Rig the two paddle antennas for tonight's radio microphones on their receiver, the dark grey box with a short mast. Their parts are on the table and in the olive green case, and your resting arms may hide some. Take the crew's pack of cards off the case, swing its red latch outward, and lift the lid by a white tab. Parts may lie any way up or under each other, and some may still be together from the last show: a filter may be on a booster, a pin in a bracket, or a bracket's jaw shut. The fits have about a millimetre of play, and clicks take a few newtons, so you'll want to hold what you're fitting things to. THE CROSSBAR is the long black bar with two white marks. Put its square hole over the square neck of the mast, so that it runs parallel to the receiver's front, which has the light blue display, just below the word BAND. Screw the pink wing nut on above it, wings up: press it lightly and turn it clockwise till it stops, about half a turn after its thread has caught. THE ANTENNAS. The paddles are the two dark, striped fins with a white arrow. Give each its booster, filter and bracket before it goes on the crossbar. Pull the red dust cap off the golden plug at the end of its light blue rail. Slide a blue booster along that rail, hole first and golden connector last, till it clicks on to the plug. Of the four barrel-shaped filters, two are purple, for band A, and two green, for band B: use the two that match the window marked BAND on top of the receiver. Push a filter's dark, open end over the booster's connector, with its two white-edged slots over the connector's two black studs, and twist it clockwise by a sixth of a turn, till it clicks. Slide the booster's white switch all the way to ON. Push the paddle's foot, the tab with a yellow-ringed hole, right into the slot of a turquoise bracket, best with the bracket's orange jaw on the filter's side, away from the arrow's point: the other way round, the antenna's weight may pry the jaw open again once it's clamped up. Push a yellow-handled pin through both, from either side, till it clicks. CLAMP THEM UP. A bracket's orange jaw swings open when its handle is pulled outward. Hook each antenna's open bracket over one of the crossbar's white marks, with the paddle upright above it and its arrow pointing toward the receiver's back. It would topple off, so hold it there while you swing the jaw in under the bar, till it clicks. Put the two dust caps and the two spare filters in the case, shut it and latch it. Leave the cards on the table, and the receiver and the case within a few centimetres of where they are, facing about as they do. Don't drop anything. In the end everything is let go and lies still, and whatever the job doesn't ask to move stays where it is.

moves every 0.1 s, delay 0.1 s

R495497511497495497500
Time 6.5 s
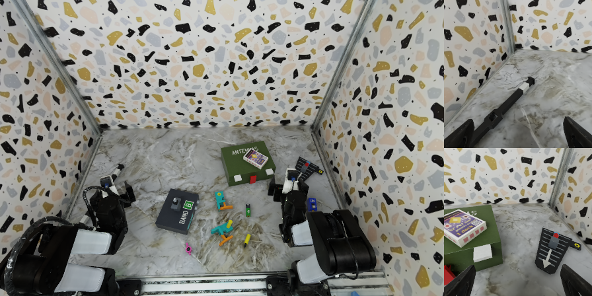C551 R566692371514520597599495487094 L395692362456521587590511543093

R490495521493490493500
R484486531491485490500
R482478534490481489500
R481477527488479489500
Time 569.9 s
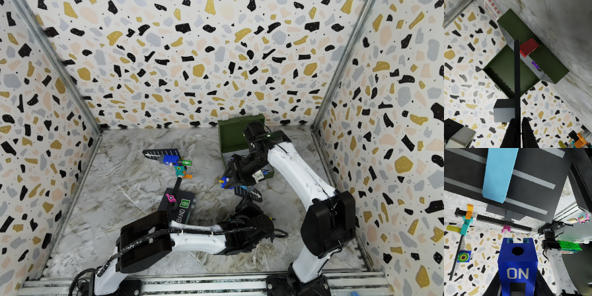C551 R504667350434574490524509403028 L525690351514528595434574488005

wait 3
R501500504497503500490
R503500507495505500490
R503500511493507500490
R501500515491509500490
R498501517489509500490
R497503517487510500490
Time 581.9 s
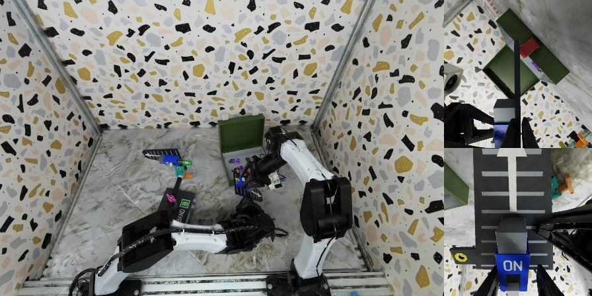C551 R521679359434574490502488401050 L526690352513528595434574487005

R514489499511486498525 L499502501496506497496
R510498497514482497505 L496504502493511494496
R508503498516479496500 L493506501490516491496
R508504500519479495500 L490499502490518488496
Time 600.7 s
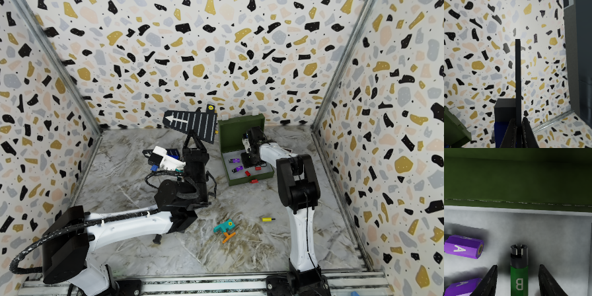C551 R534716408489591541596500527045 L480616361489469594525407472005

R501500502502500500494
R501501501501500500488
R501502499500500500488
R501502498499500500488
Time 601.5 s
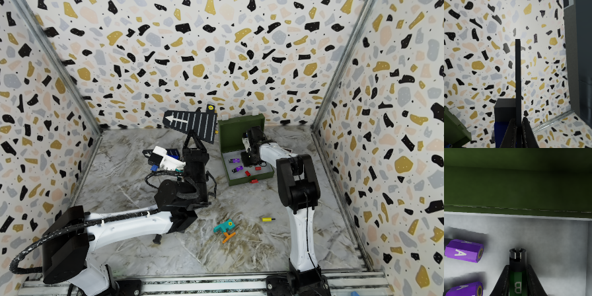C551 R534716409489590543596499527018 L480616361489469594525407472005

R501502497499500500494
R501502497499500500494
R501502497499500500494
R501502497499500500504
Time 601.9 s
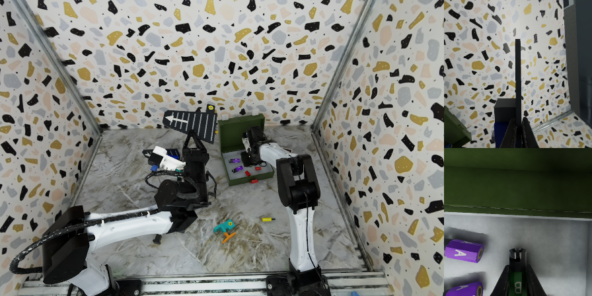C551 R534716409489590543596499527017 L480616361489469594525407472005

R501502497
R501502497
R500502497
R500502497
R500502498
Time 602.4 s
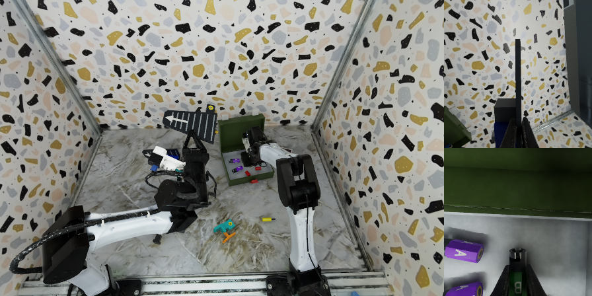C551 R534716409489590543596499527017 L480616361489469594525407472005

R501502498
R500502498
R500502498
R500502498
R501502498
R500502498
R500491498
R500480498
R505470497
R508459497500501501500
R519456493502503502500
R529452492505504504500
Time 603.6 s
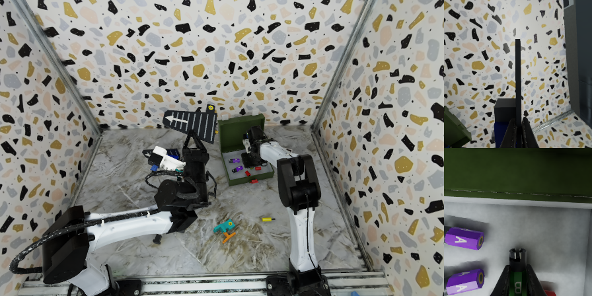C551 R535715405490593536596500526017 L480616361489469594525407472005

R536450494508505506500
R537453492509505507500
R532458491510505507500
R528462490510504506500
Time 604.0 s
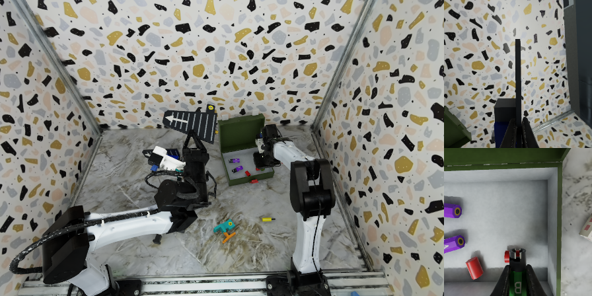C551 R548708398490593535598503519017 L480616361489469594525407472005

R527463489510504506500
R527461489512504507500
R527462488512504507500
R526465486512504506500
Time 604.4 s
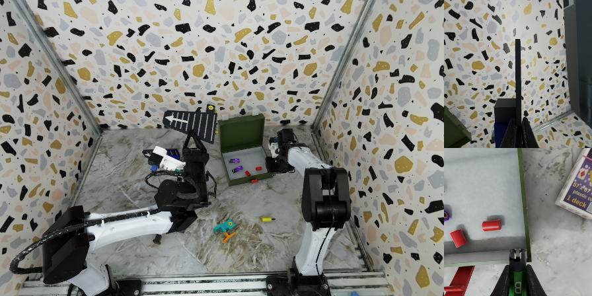C551 R558705388489593534599508511017 L480616361489469594525407472005

R525468486513503505500
R524472485513503505500
R523484490512502502500
R523494496512501499500
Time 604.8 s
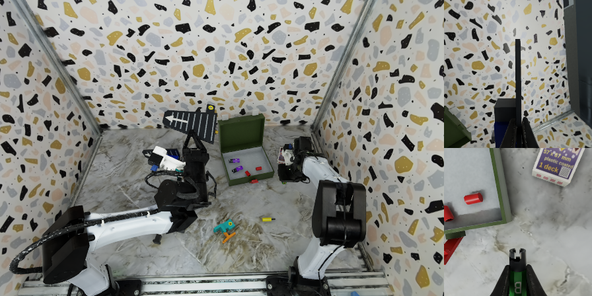C551 R567703377487593535599513504017 L480616361489469594525407472005

R520501501512499497500
R517507508512497494500
R514505517513496492500
R513503523513496491500
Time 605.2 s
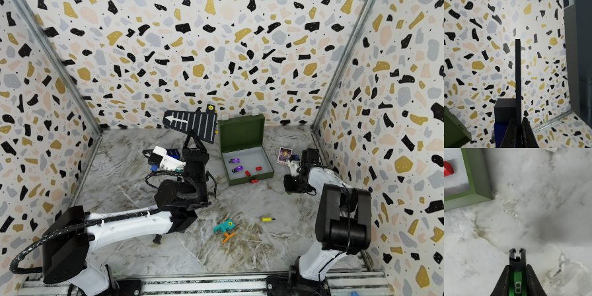C551 R572711370488593534599512503017 L480616361489469594525407472005

R513499524512497492500
R513498524510498493500
R512496524509498494500
R511497522509499494500
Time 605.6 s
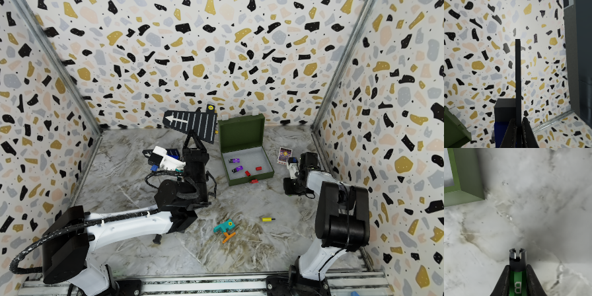C551 R574715371491593536600507506017 L480616361489469594525407472005

R510498520509499495500
R509494519509499495500
R508495518509500496500
R507495519509500497500
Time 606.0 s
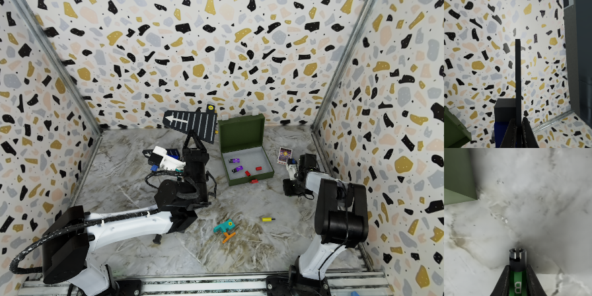C551 R574718372493593537600505508017 L480616361489469594525407472005

R507494518508500497500
R506495516508500497500
R506497514507500497500
R505499512507500498500
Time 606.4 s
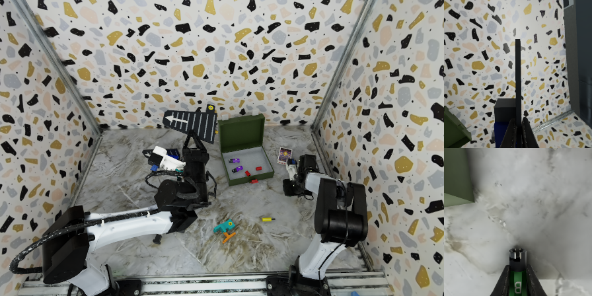C551 R575719373494592539600504508017 L480616361489469594525407472005

R505499510505500498500
R505499509504500498500
R504499508504500498500
R504499508504500498500
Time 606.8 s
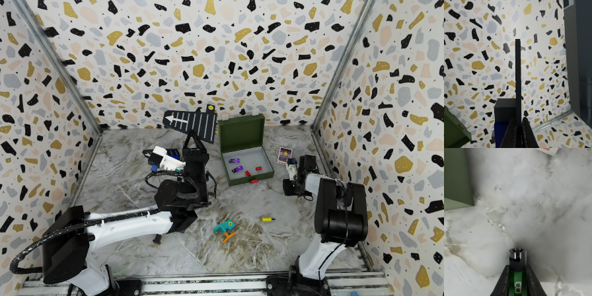C551 R575719374494591541600503508017 L480616361489469594525407472005

R504499508503500498516
R504498507503500498516
R504497507503500499511
R504492509504500499500
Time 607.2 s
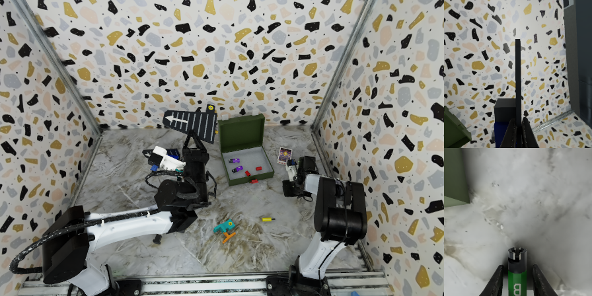C551 R575721373495592540600503508032 L480616361489469594525407472005

R503492509504500499500
R503492508504500499500
R502493507503500499500
R502494506
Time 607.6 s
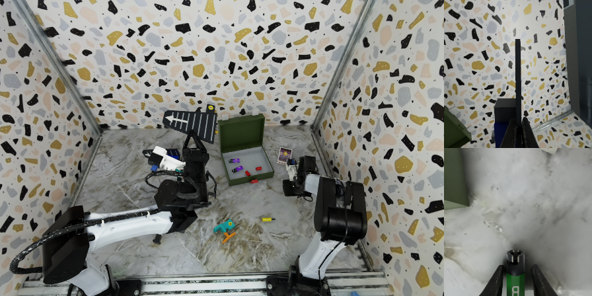C551 R575720374495591541600502508032 L480616361489469594525407472005

R502494505
R501494504
R501495504
R500496503
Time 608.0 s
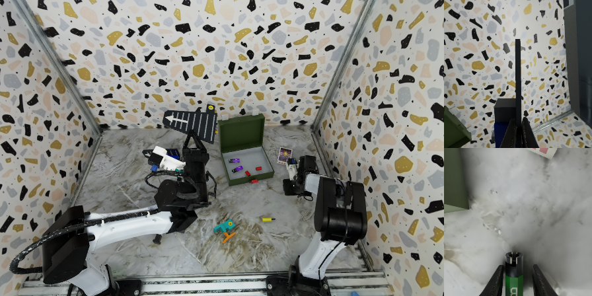C551 R576720375495591542600501508032 L480616361489469594525407472005

R500497502
R500498501
hold
hold
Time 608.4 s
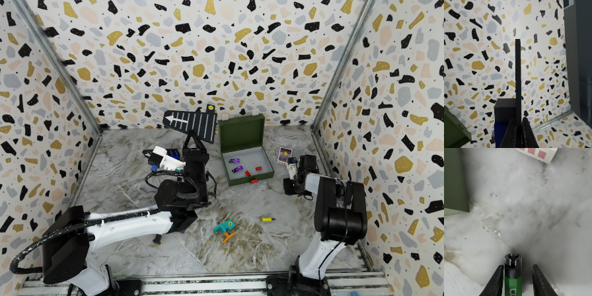C551 R576719375496590543600501508032 L480616361489469594525407472005

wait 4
R500490495
R500481490
R501473481504500501512
R502472473507500502512
R500486466511500503507
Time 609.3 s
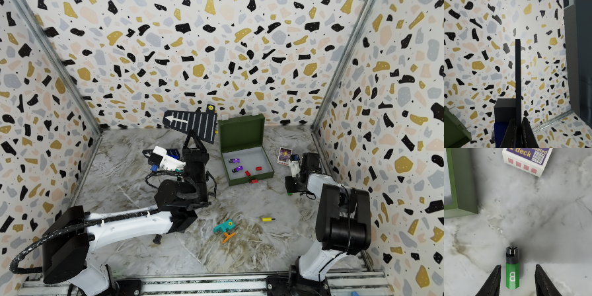C551 R577711374497588548600499507040 L480616361489469594525407472005

R495501464514499504500
R493510469517498505500
R494507477521497504500
R495500493518497503500
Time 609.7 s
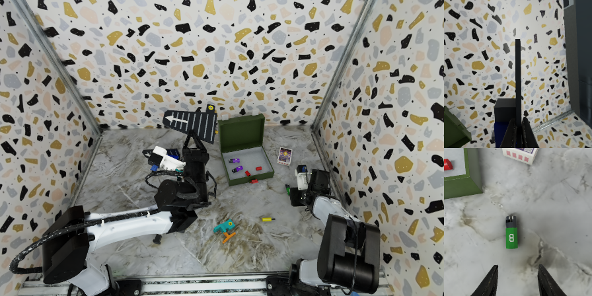C551 R578710361497581559600500505043 L480616361489469594525407472005

R495496497520496502500
R494495498520496502500
R494499492518496502500
R493500499515496502500
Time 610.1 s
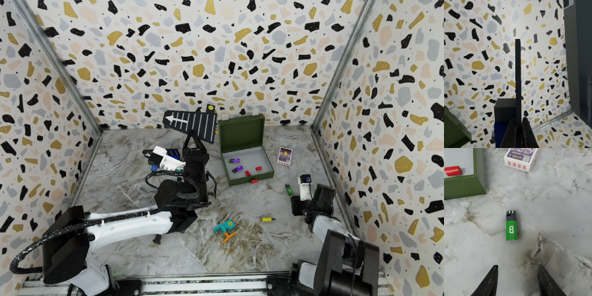C551 R578710357496570572600501504043 L480616361489469594525407472005

R493500508512496501500
R493503510510496501500
R493507508507497501500
R492509506506497502500
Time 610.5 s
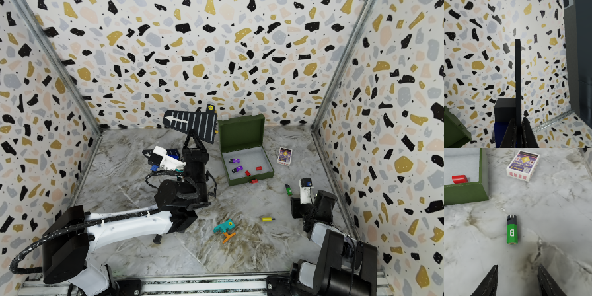C551 R578710358496562578600500506043 L480616361489469594525407472005

R493508506506498502500
R492506504505498503500
R492504502504498503500
R491502501503497503500
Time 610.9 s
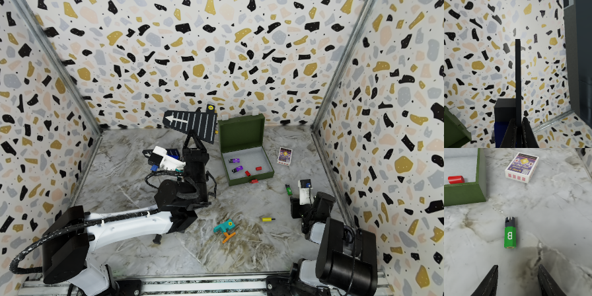C551 R579712359497559581600499505043 L480616361489469594525407472005

R491504499501497503500
R490507497500497503500
R490508497499497503500
R491507497499498503500
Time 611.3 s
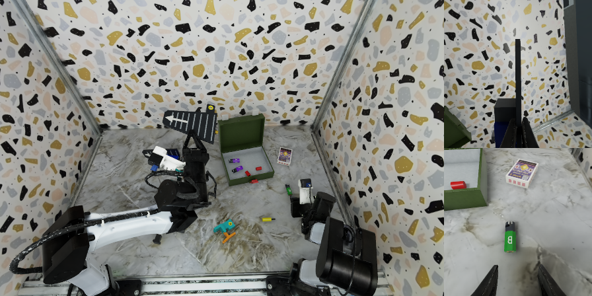C551 R578711360496557582600499506043 L480616361489469594525407472005

R495503499
R498500500
hold
hold
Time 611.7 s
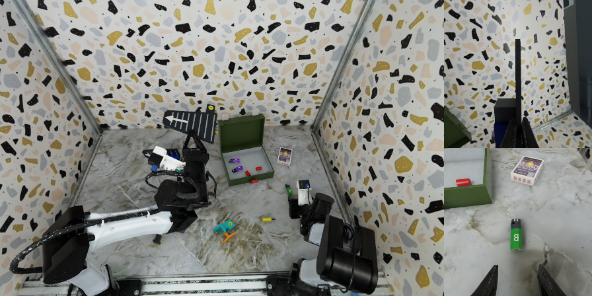C551 R577712360493557582600501508043 L480616361489469594525407472005

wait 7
R501504509
R502506517
R503503518
R506497523504501498500
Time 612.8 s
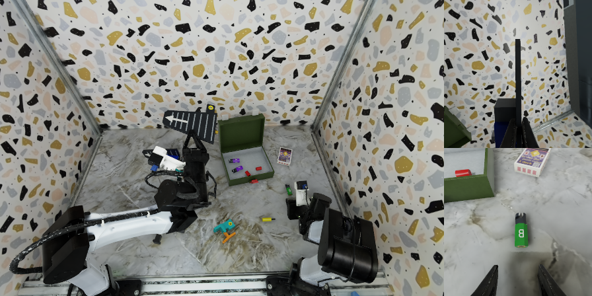C551 R575717360490561579600504509043 L480616361489469594525407472005

R507495524506502497500
R507497521505502497500
R507496520505502497500
R509493520506503496500
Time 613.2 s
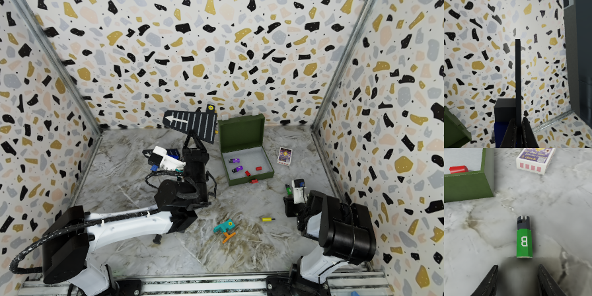C551 R574719363489561579599504510043 L480616361489469594525407472005

R508493520505503497500
R507495518504503497500
R507496516504503497500
R506498515504502497500
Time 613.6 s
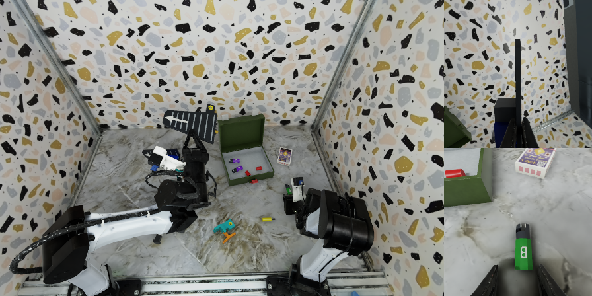C551 R574720367490560580599503510043 L480616361489469594525407472005

R506500513503502498500
R506500510502503498500
R505500507501503499500
R505500505500503499500
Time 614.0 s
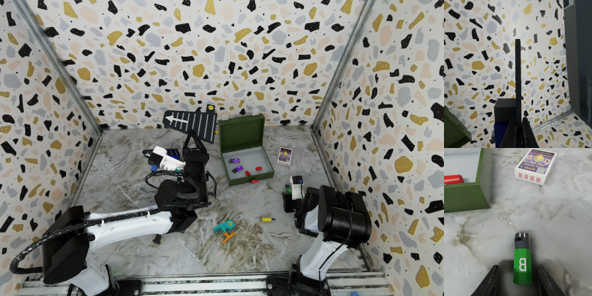C551 R574720369491557582599502510043 L480616361489469594525407472005

R506500504
R506500504500502499491
R506500504500502499491
R505500503500502499482
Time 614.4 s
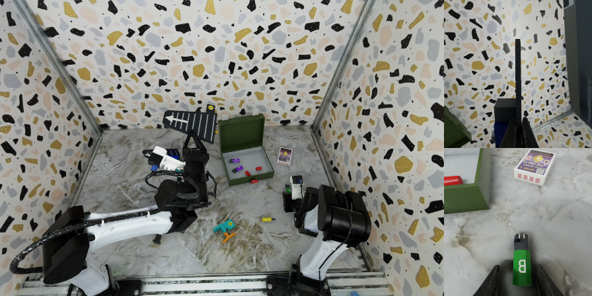C551 R574720370491557582600502510038 L480616361489469594525407472005

R504500501499502499482
R503500500499501499482
R502500500499501499486
R501500500500500500487
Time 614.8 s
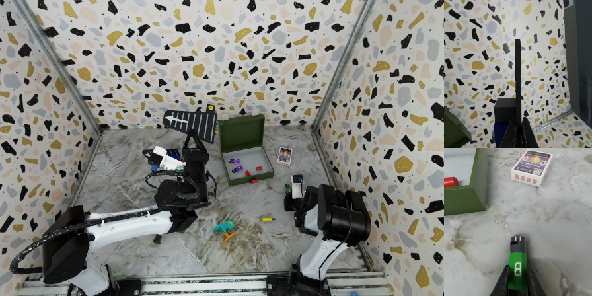C551 R575720370492557582600501508018 L480616361489469594525407472005

R500500499500500500488
R500500499500500500492
R500500499500500500492
R500500499500500500492
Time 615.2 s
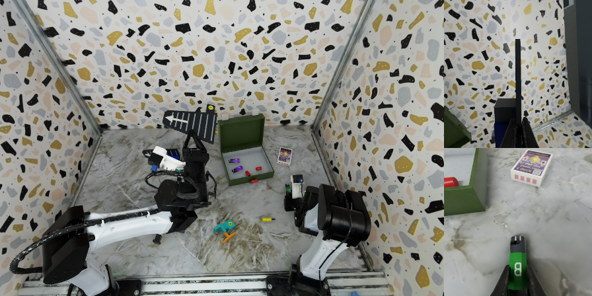C551 R575720370492557582600501508017 L480616361489469594525407472005

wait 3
R500488500
R500476499
R498460502502499498490
R497449506504497497490
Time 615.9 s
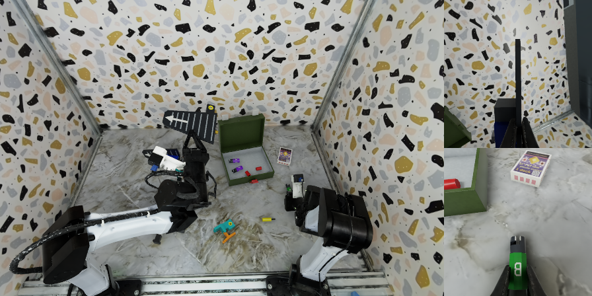C551 R575717370493558581600501508017 L480616361489469594525407472005

R490451509508493492490
R483456509511489489490
R477464507513487486490
R477463508516486484490
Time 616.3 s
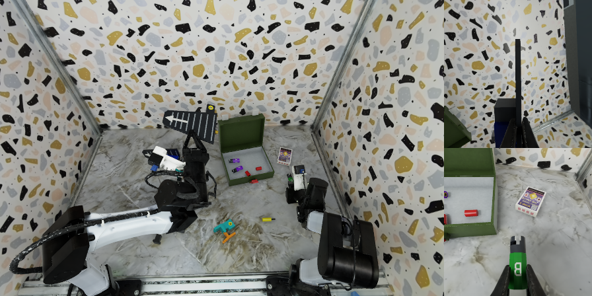C551 R573701372492550586599493513017 L480616361489469594525407472005

R477460508520487483490
R476458507523487482490
R476456506524488482490
R476453505526488482490
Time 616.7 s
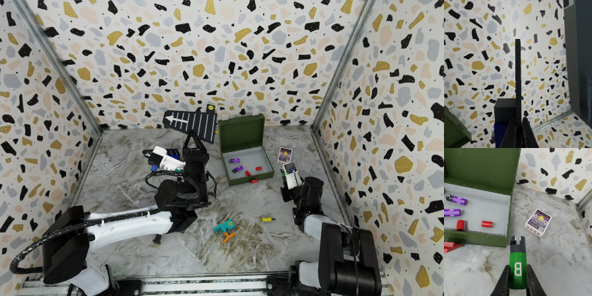C551 R565694373486540591594476524017 L480616361489469594525407472005

R476448504528488482490
R475448502529488482490
R474447501529488483490
R473445499529488483490
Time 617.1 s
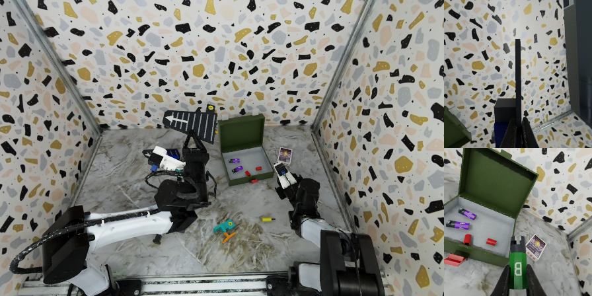C551 R558684374480523595585457529017 L480616361489469594525407472005

R472444498529488483490
R470443496530487483490
R470444495529486484490
R470444494529486484490
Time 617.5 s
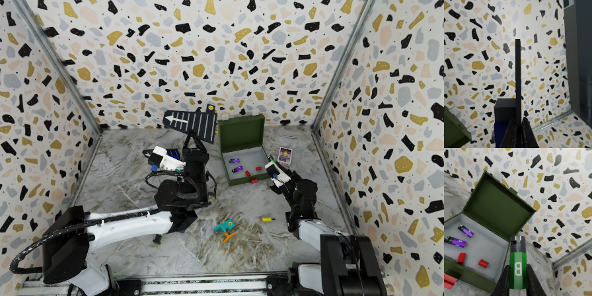C551 R551672375471507596574439526017 L480616361489469594525407472005

R469442494530486484490
R468438495531486483490
R468437495532486483490
R469441494531486483490
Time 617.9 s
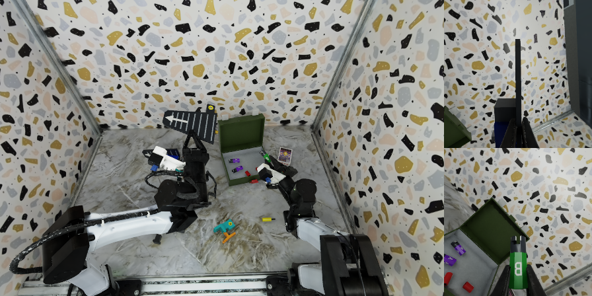C551 R543661374459492591561424520017 L480616361489469594525407472005

R469446493530486483490
R470450493529487483490
R469452492529487483490
R469454490529488483490
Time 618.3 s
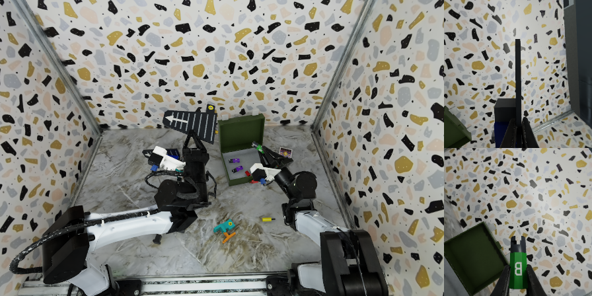C551 R535649374446479581546412508017 L480616361489469594525407472005

R468456489529488484490
R467458487529489484490
R463459487529489485490
R459460485528490485490
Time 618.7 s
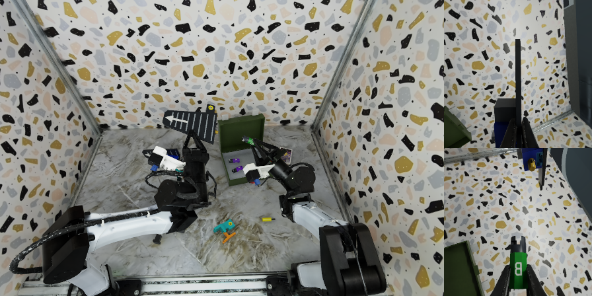C551 R526638372433470568533406491017 L480616361489469594525407472005

R465469488522493489490
R475479491515497493490
R484489496508499496490
R488492500505500498490
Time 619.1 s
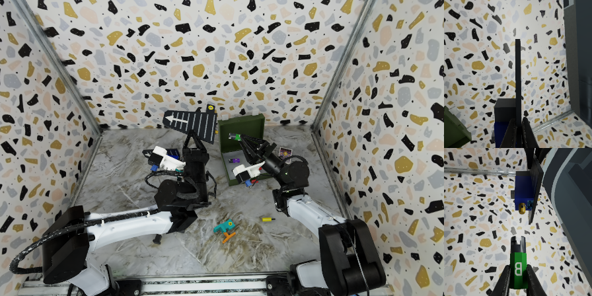C551 R516630369425465556525406475017 L480616361489469594525407472005

R490490501504501499490
R491489502504501500490
R492490502503502500490
R495490503503502501490
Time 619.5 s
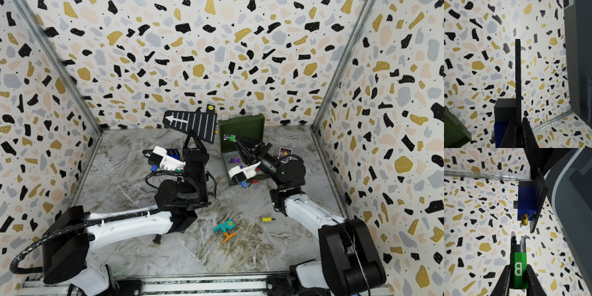C551 R512630368423466555523406474017 L480616361489469594525407472005

R498491503503502501490
R500491503503502501490
R500491503503502501490
R500491503503502502490
